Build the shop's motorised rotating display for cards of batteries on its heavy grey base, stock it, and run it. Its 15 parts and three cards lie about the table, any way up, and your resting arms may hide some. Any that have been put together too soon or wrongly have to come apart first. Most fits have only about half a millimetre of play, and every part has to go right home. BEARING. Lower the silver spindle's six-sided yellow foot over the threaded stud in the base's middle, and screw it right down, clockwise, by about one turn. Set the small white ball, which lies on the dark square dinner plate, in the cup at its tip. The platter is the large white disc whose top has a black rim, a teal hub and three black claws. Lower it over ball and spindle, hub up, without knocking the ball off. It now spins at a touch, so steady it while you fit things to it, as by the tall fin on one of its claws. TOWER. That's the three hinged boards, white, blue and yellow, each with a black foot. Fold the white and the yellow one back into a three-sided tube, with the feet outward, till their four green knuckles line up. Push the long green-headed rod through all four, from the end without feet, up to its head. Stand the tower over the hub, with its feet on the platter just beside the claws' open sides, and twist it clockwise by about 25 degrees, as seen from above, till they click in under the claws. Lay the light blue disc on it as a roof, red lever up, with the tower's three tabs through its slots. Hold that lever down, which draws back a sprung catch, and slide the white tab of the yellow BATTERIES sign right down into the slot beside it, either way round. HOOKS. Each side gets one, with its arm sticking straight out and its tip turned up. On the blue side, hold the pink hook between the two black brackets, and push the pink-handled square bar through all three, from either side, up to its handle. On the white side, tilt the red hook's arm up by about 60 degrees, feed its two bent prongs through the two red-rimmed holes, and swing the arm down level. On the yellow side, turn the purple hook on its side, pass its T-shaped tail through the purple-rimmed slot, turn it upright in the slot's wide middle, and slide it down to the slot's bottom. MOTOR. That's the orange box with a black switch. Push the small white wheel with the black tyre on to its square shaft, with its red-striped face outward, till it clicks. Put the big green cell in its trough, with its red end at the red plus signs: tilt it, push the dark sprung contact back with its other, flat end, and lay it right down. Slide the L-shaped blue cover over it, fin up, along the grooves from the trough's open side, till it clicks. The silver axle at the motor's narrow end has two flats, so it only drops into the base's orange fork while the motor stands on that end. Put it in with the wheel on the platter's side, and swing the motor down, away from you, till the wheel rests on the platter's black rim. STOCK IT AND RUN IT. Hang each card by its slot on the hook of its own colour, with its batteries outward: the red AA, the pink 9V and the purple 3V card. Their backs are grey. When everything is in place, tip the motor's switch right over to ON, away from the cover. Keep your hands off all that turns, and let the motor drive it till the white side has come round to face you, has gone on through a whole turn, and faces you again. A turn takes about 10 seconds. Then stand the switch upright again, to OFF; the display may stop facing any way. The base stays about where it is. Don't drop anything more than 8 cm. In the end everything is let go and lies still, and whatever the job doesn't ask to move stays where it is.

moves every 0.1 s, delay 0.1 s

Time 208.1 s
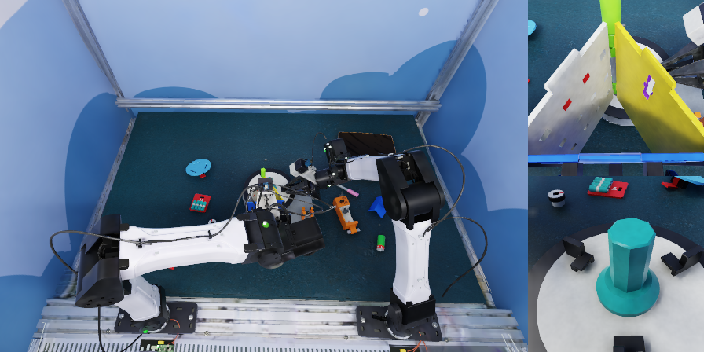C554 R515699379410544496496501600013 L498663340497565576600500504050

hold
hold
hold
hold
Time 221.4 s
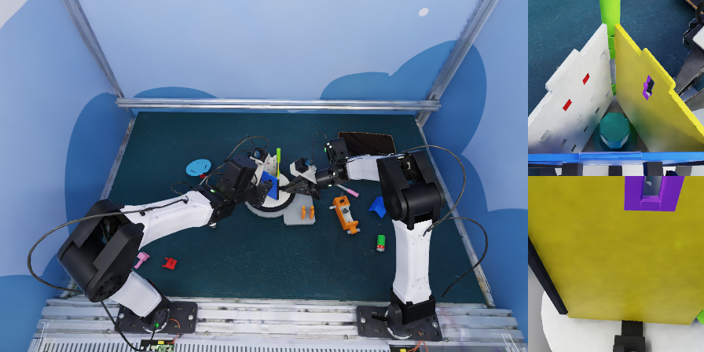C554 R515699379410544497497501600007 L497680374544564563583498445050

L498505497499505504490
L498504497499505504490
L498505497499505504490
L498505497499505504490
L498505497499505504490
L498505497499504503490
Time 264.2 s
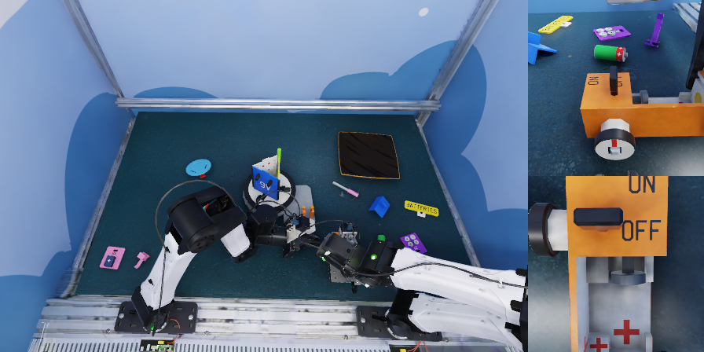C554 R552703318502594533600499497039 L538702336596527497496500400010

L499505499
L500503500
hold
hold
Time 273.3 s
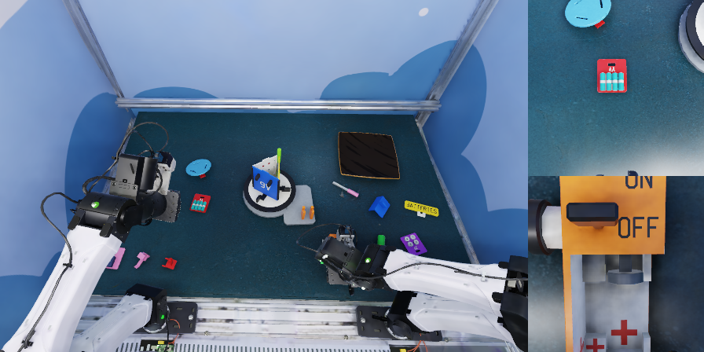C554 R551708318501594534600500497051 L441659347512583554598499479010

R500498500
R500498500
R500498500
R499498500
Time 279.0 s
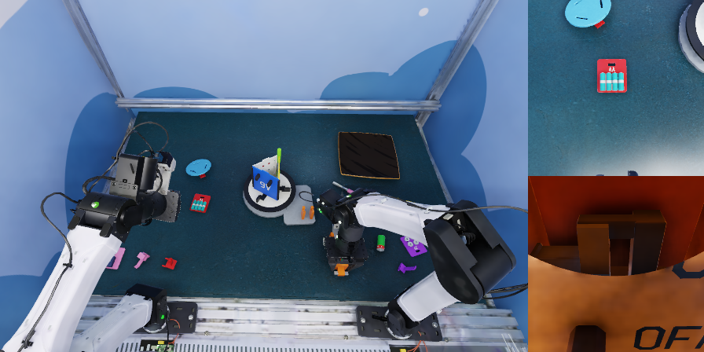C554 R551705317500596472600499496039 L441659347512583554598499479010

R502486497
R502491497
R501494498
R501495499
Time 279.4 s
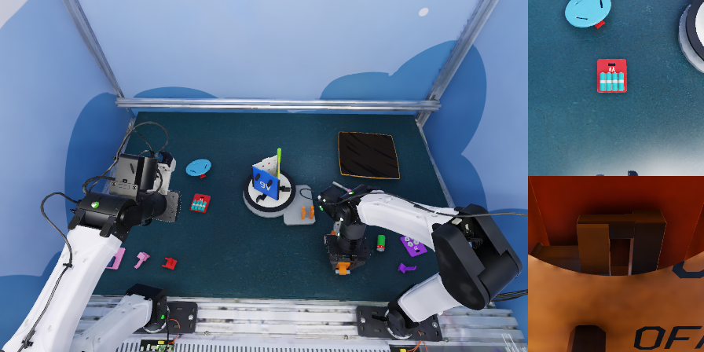C554 R551702317500596471600499496039 L441659347512583554598499479010

R500495500
R500495500
R500495500
R500497501
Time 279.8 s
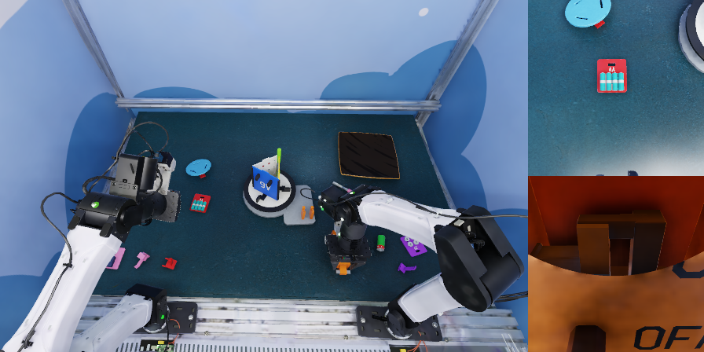C554 R551701316500596472600499496039 L441659347512583554598499479010

hold
hold
hold
R497495504505499501490 L508499500501504500500
R495490507508499501490 L516498501501507500500
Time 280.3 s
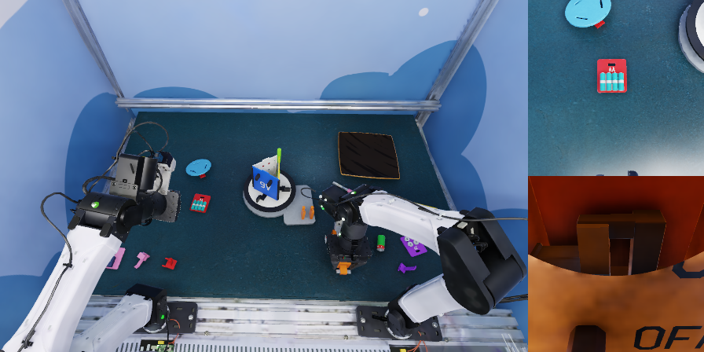C554 R551701316499596473600499496039 L441659347512583554598499479010

R490475519520500502490 L535499503503516499500
R485464529530501503490 L550500506504524497500
R481459540540502504490 L563502509506531496500
R479459548545504504490 L570503510506535495500
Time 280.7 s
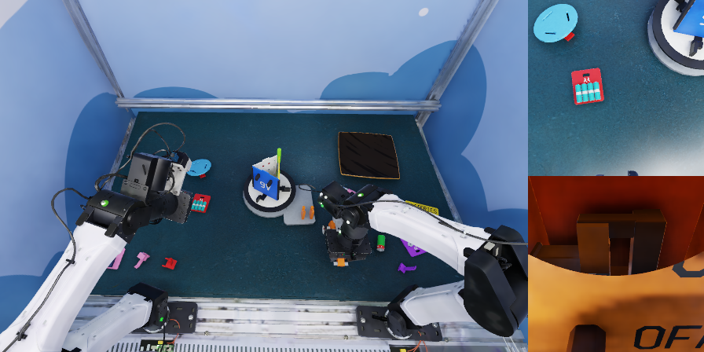C554 R548692321497600492600503498039 L452658347523581554593499463010

R478469554549506504490 L576504510507538494500
R476474560552507505490 L578505509507540494500
R474480564555508507490 L579503509508541493500
R474483565557508508490 L581499508510542492500
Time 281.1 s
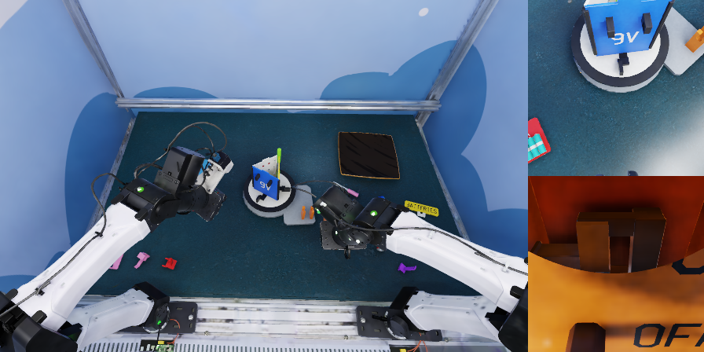C554 R542683332494594535600505502039 L474662350544579543573496432010

R472487567558508510490 L578494508510540491500
R470486568560507512490 L574490507511538491500
R470487564558507513490 L557490503509531492500
R470487560556506514490 L542491499507524493500
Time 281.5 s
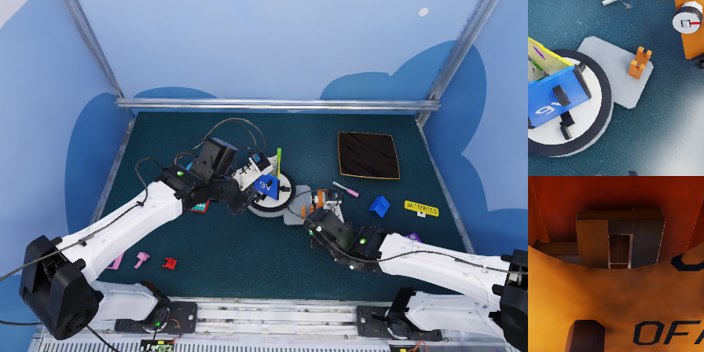C554 R538688345495571571600504503039 L497663353561574527544497410010

R474483550549505514490 L525493496505516495500
R480481542544505514490 L515495495503510497500
R486476532536505514490 L509497494502507498500
R491472524529505514490 L507499494501505498500
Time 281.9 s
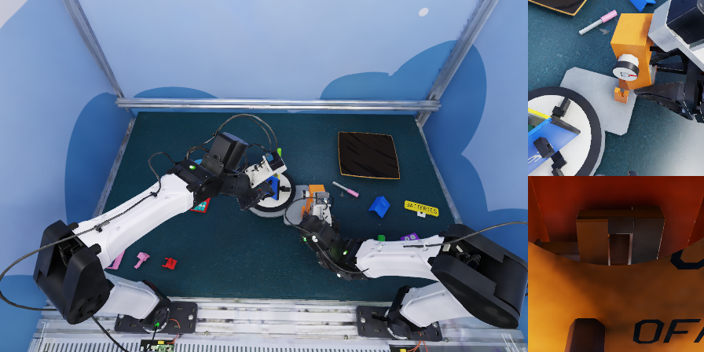C554 R533692355495549587600503504039 L504662354568570522532500405010

R495468517523505514490 L506500495500504499500
R496466512518504513490 L506500495500504499500
R496467510515504513490 L504501495500503499500
R497471509513504512490 L503501497
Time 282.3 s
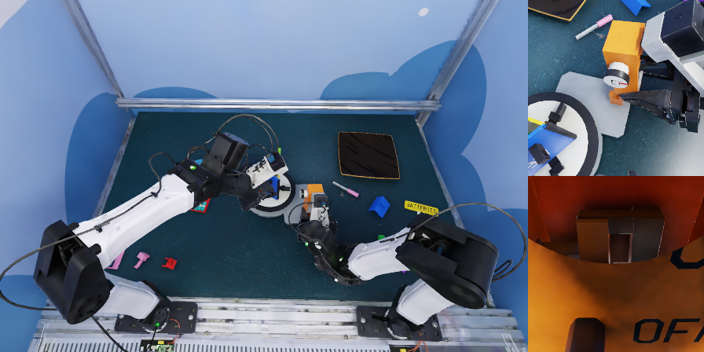C554 R532691358494537593600505505039 L505661353569569521529500404010

R499478507510504509490 L501501498
R500484505507503507490 L500502499
R499489503505502506490 L499503499
R499493502504501505490 L499503499
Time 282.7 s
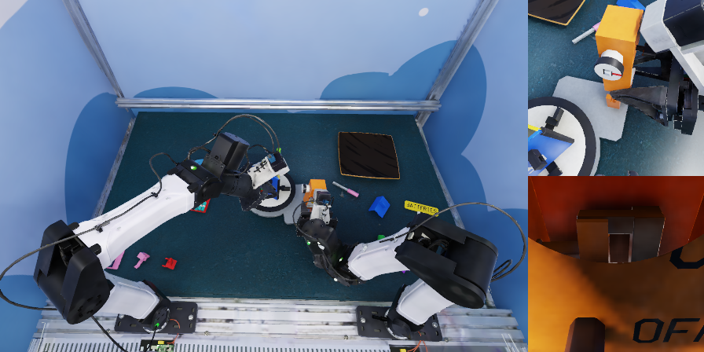C554 R532686359495530595599510502039 L506661352570569520528500404010

R499495501502500504490 L499503499
R499497500 L499503499
R498498500 L499503499
R498498500 L499502499
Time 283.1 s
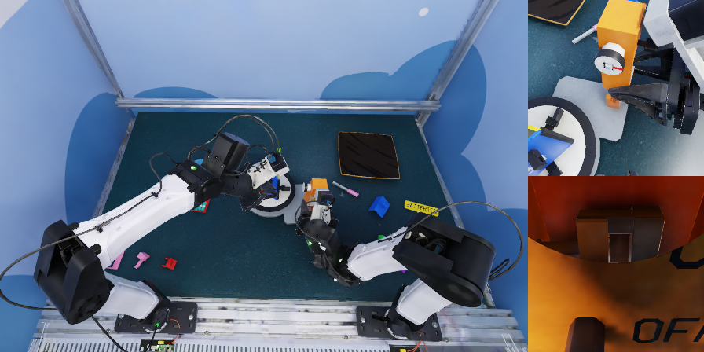C554 R532685360495527596599512502039 L506661352570569520528500404010

hold
hold
hold
hold
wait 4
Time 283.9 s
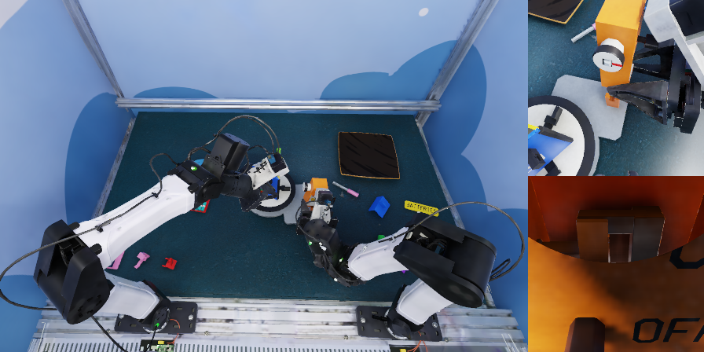C554 R532684360495527596599513502039 L506661352570569520528500404010

hold
hold
hold
hold
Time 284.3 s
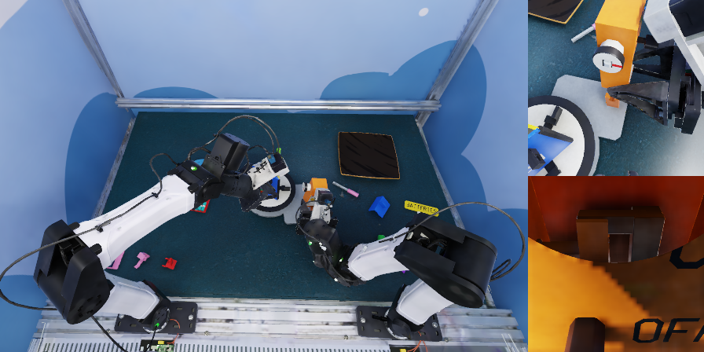C554 R531685360494527596599513502039 L506661352570569520528500404010

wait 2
R500501500
R500502500
R500505502501499499490
R500508503
R500508502
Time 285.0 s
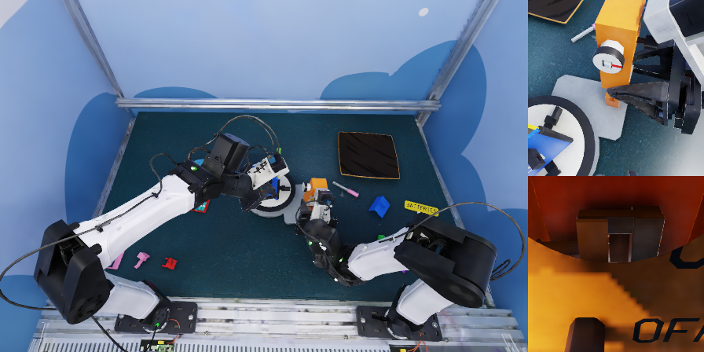C554 R531685360493527596599514503039 L506661352570569520528500404010

R501511502
R501510502500498498490
R501510502
R501509501
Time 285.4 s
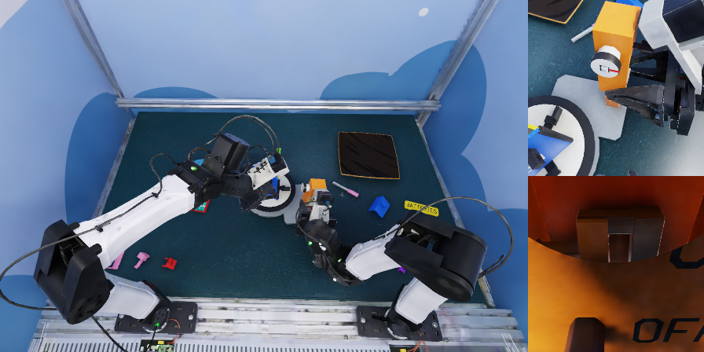C554 R531687360493527596599514504039 L506661352570569520528500404010

R500507501
R501507501
R502506501
R502506500
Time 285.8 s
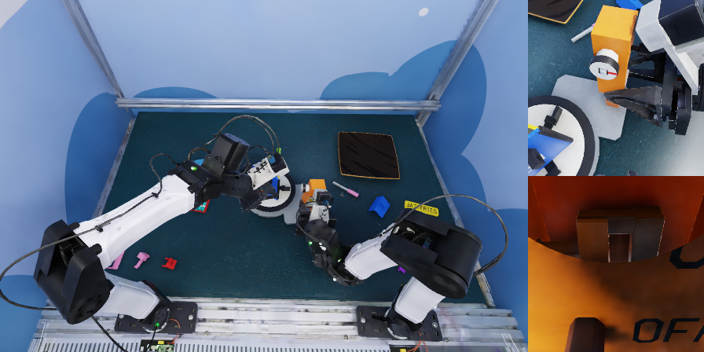C554 R531687361492527596599514505039 L506661352570569520528500404010

R502506500
R502506500
R502505499
R501502500
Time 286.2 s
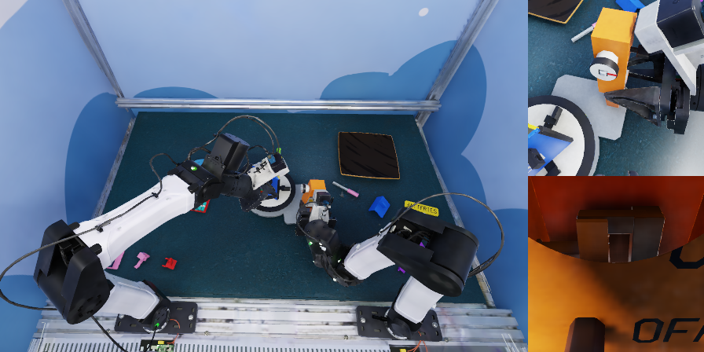C554 R531688361492527596599513505039 L506661352570569520528500404010

hold
hold
hold
hold
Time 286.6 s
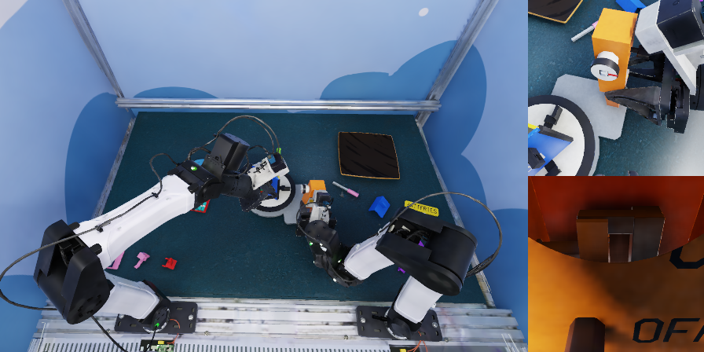C554 R531689361492527596599512505039 L505661352570569520528500404010

hold
R500500500501500501490
R500501500
R500502500
R500502500
R500502500
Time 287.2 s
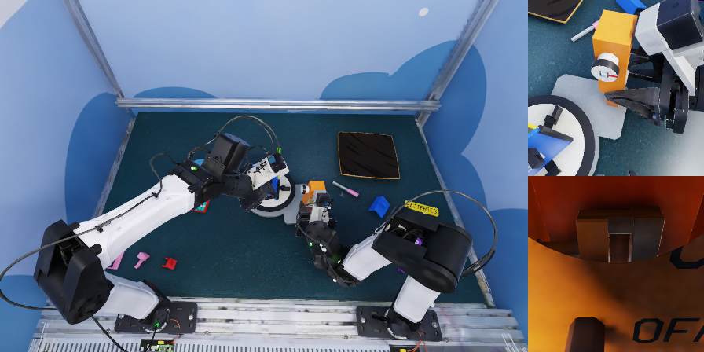C554 R531689361492527596599513505039 L505661352570569520528500404010

R500503500
R500504500
R501504500
R501503500
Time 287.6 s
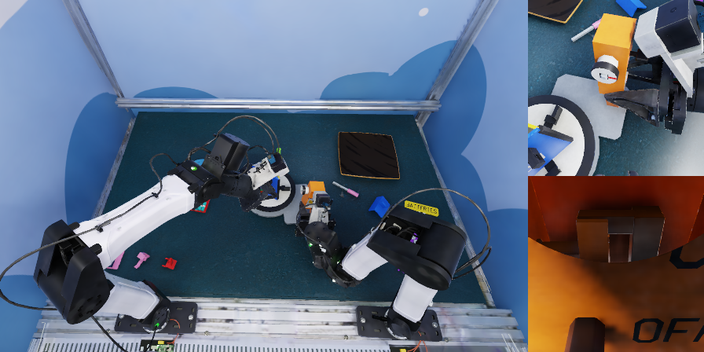C554 R531690361492526596599513505039 L505661352570569520528500404010

R501503499
R500503499
R500504499
R500503499
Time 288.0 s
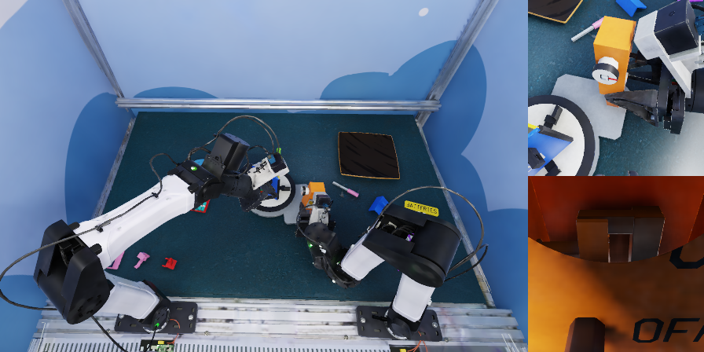C554 R531691361492526596599513505039 L505661352570569520528500404009

R500502499
R500503499
R500503499
R501503500
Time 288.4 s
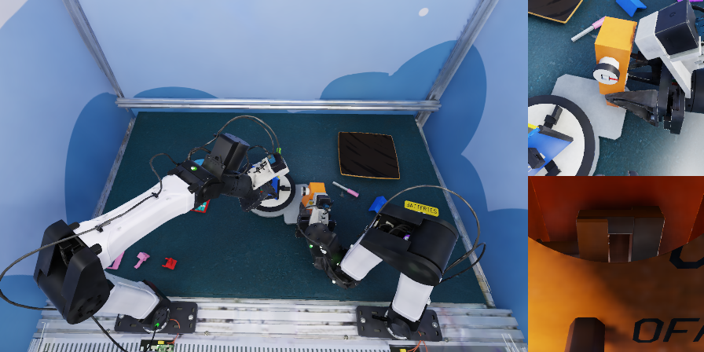C554 R531692361492526596599514505039 L505661352570569520528500404009

R501503500
R502503500
R503504500
R504504500
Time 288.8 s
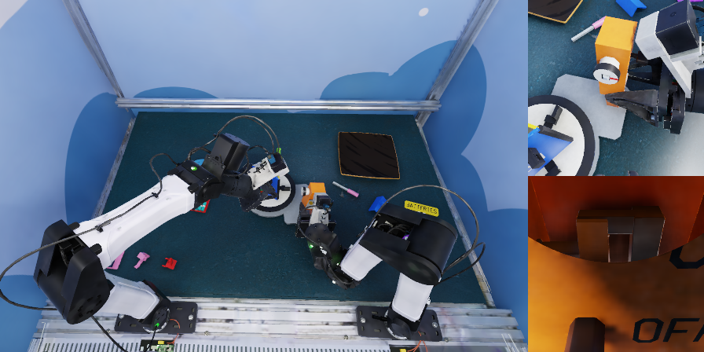C554 R531691361491525596599514505039 L505661352570569520528500404009

R504504500
R505504500
R506505500
R506505500
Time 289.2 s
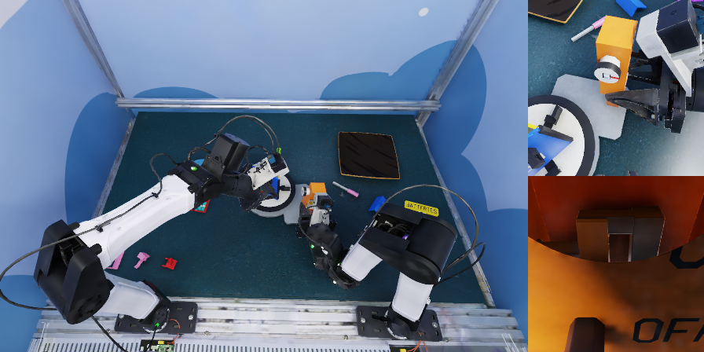C554 R531691361490525596599515506039 L505661352570569520528500404009

R506505500499501497490
R505505500499501497490
R505506500499501497490
R505505500499501497490
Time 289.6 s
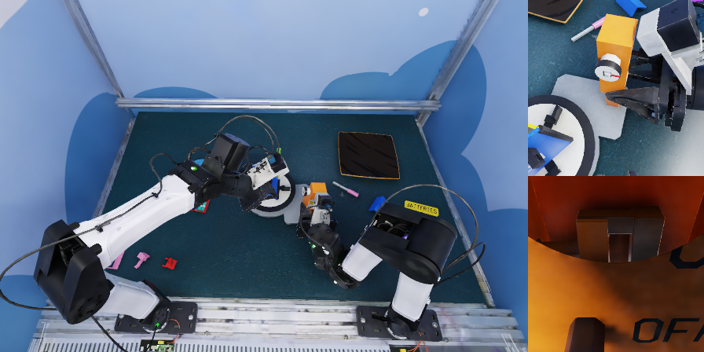C554 R532691361490525596599514506039 L505661352570569520528500404009

R505505500499501497490
R505505500498501497490
R504505500
R503505499
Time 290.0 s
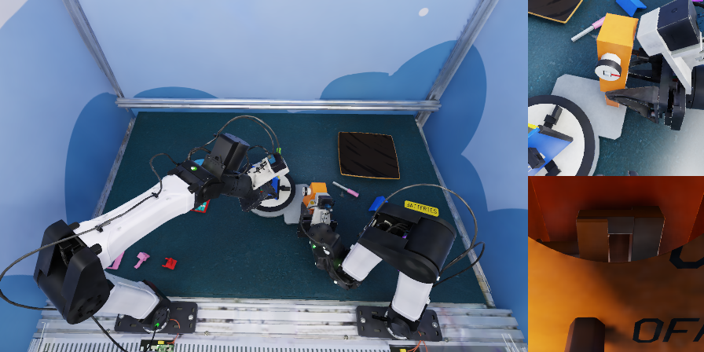C554 R532691361491524596599514506039 L505661352570569520528500404009

R503505499
R503505499
R503505499
R503505499
R503505499
R503505499
R502505499
R502504499
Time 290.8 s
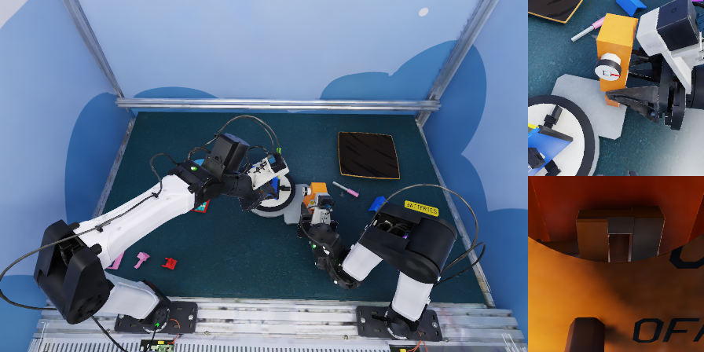C554 R532691361491525596599513506039 L505661352570569520528500404009

R502504499
R502504499
R502504499
R502503500
R502503500
R502503500
R501503500
R501503500
R501503500
R501503500
R501503500
R501503500
R501503500
R500503499
R499503498
R499502499500500498490
R498502498500499497490
R498502498500499495490
R498502498500499494490
R497502499500500493490
R497502498500500493490
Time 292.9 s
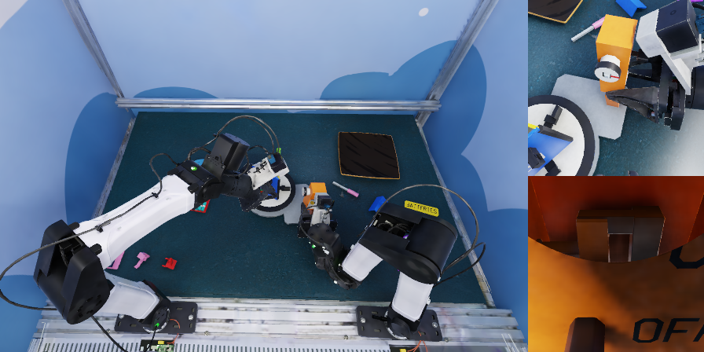C554 R532692361491525596599511506039 L505661352570569520528500404009

R497502498500500493490
R497502498500499494490
R497502498500499494490
R497502498500499494490
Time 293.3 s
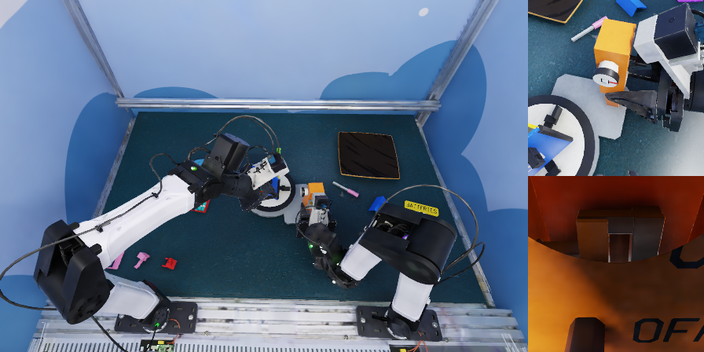C554 R532692361493526596600506506039 L505661352570569520528500404009

R497502498500499494490
R497502498500499495490
R497502499500499496490
R497501499
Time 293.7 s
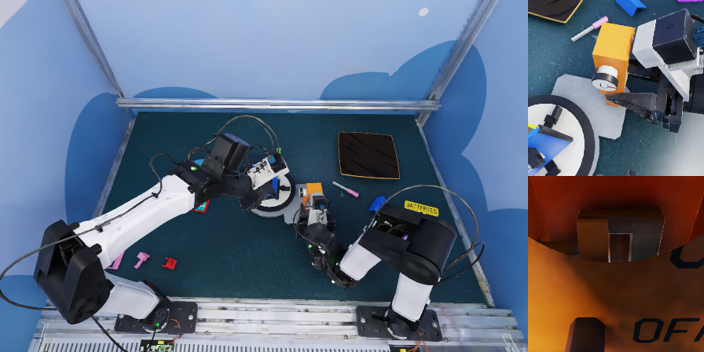C554 R532692361494526596600502506039 L505661352570569520528500404009

R497501499
R497501499
R497501499
R497501498
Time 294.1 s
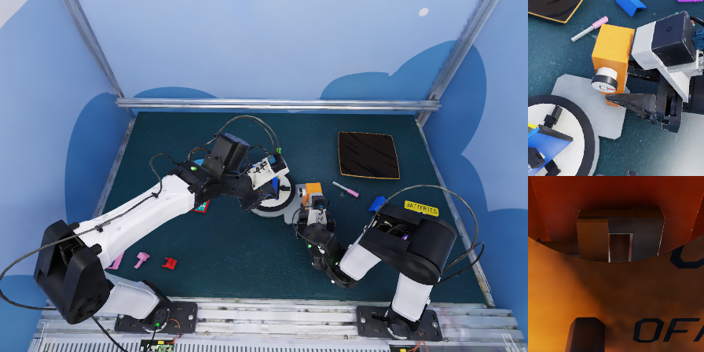C554 R532692361494526596600500506039 L505661352570569520528500404009

R497501499
R497501499
R497501498
R497501498
R497501498
R497501499
R498499499
R498496499
R498495499
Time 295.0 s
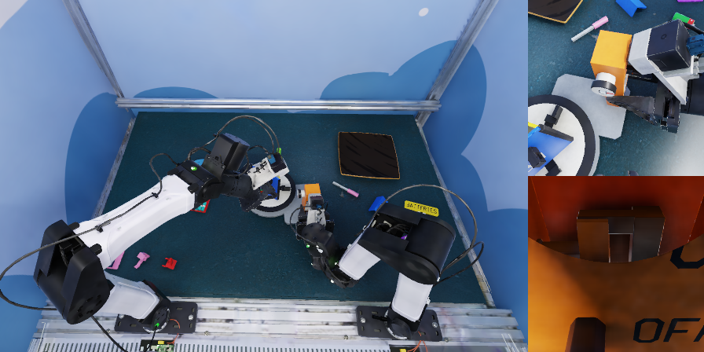C554 R532694361495529596600498506039 L505661352570569520528500404009

R498495499
R499496500
R500496501
R501497501
R502498502502501501490
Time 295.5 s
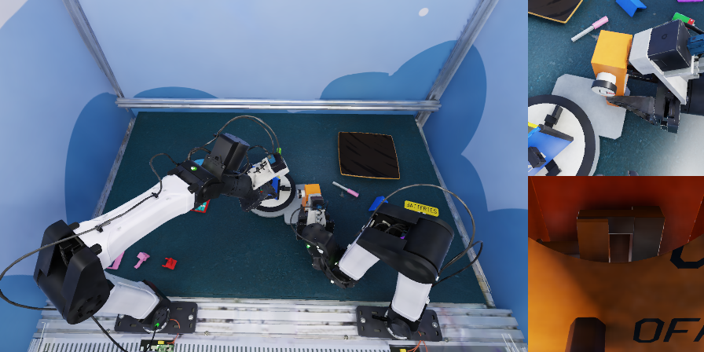C554 R532694361494528596600498506039 L505661352570569520528500404009

R502499502
R502501502
R501501501
R502502501
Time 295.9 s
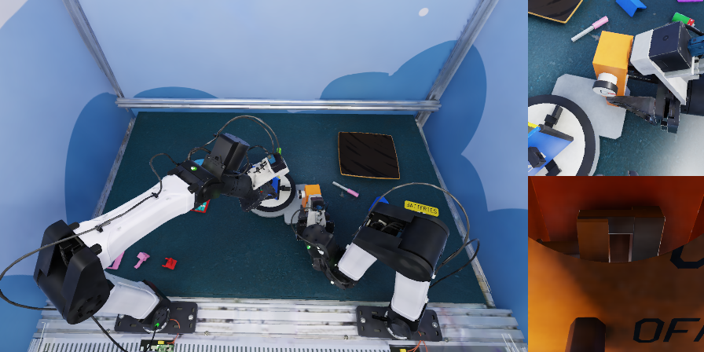C554 R532694361494527596600499506039 L505661352570569520528500404009

R502502502
R502502502
R502502502
R502501502
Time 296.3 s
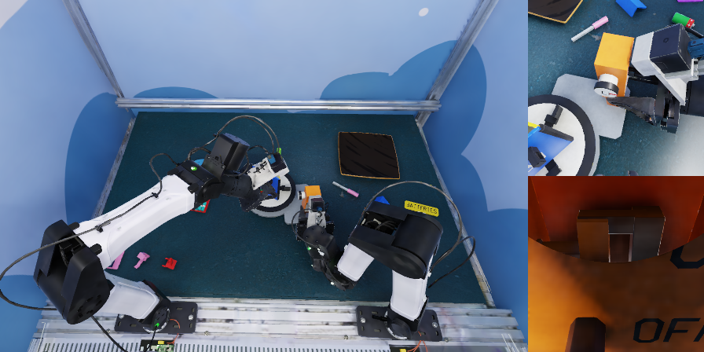C554 R532695361494526596600499506039 L505661352570569520528500404009

R502501502
R502501502
R502501502
R502501502
R502501502
R502501502
R501501501
R501501501
hold
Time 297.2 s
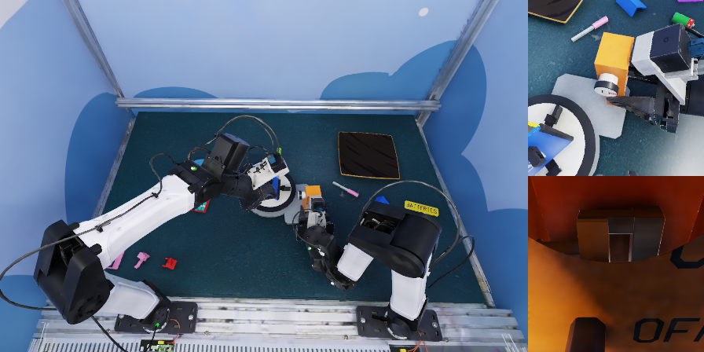C554 R532695361494526596600499506039 L505661352570569520528500404009

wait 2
R501501501498501500490
R500501501496501500490
R500502502490501499490
R499502502484500498490
R499503502478499498490
R498504502475499498490
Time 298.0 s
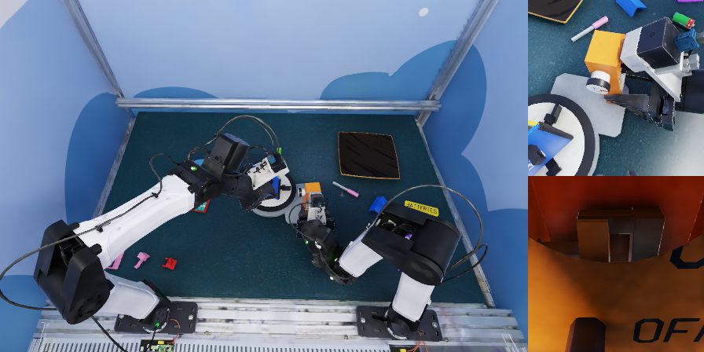C554 R532695362496535594600498505039 L505661352570569520528500404009

R497504500474499499490
R496505499473499499490
R496505498473500499490
R496505497472499500490
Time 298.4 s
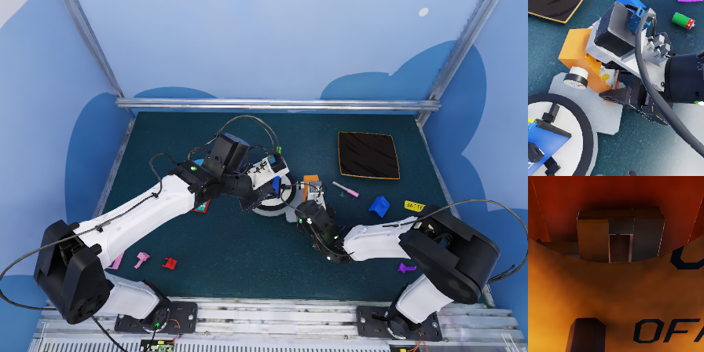C554 R533696364498556582600497505039 L505661352570569520528500404009

R496505496472499500490
R497505494472500500490
R497506494472500500490
R497506494472500500490
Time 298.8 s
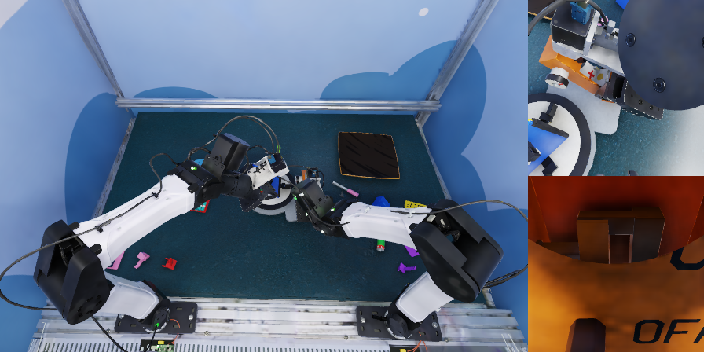C554 R533696366499576564600497506039 L505661352570569520528500404009

R497506494472500500490
R497506493473501500490
R497506493473501500490
R497506493473502500490
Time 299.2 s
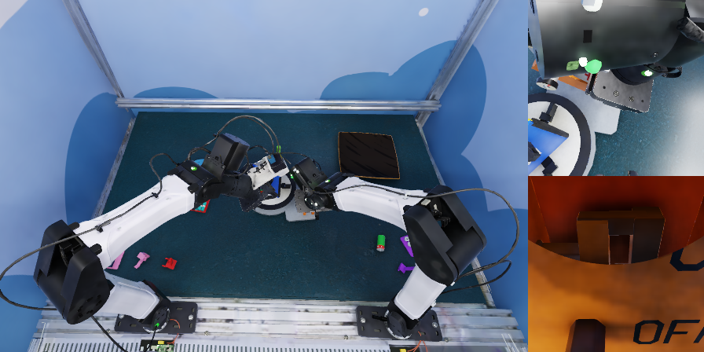C554 R533697366500591541600497507039 L505661352570569520528500404009

R497506493473502500490
R497506493474502499490
R497506492474502499490
R497506492474502499490
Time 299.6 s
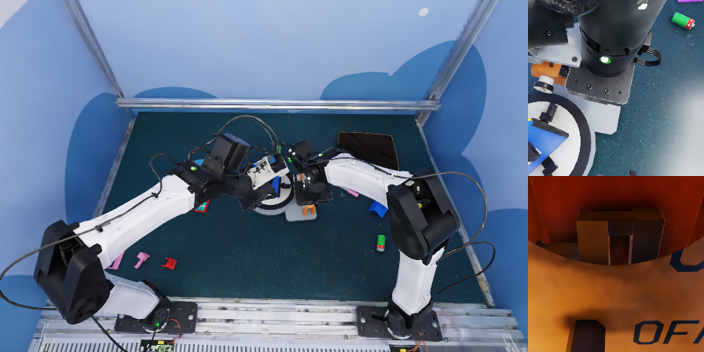C554 R533698367502599515600497507039 L505661352570569520528500404009

R497505492477502499490
R497505492479503499490
R497505492483503499490
R497504493486503499490
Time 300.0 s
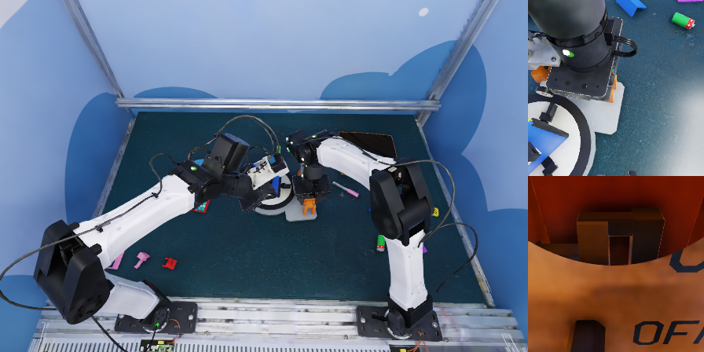C554 R533699367503600492600498508039 L505661352570569520528500404009

R496504493489503500490
R496504494490503499490
R496504494490503499490
R496504494490502499490
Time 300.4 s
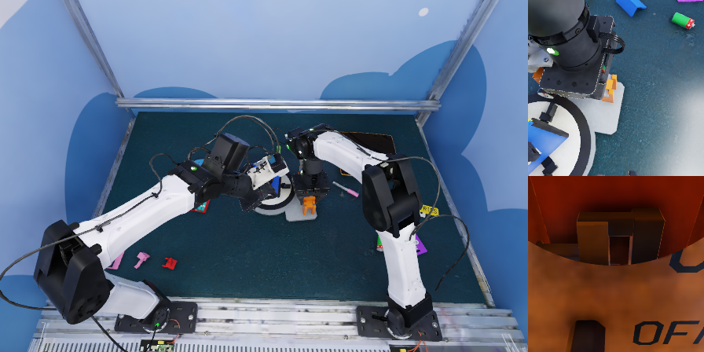C554 R533700367503598482600498508039 L505661352570569520528500404009

R496504494492503500490
R496504494494502500490
R496503494496502500490
R496503494496502500490
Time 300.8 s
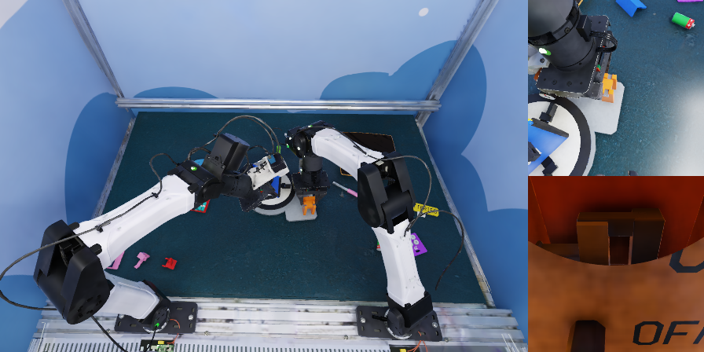C554 R533700367503597477600498507039 L505661352570569520528500404009

R496503494496502500490
R496503494496502500490
R496503494497502500490
R497503494498502500490
